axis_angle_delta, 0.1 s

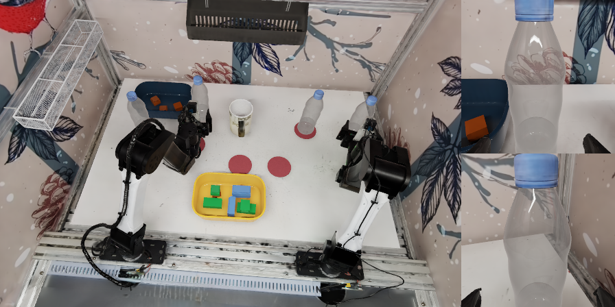R 475 -442 117, 96 -28 -4, -28 -96 0, 90. L 504 161 113, 100 -1 -6, -1 -100 0, 71. Camera -192 -7 946, 53 3 -85, 7 -100 1

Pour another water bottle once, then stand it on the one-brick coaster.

right position: 2.2 -0.6 -0.7; rotation: 0.20 0.98 0.06 1.2; gripper: 9.0
left position: 0.0 0.0 0.0; gripper: 7.3
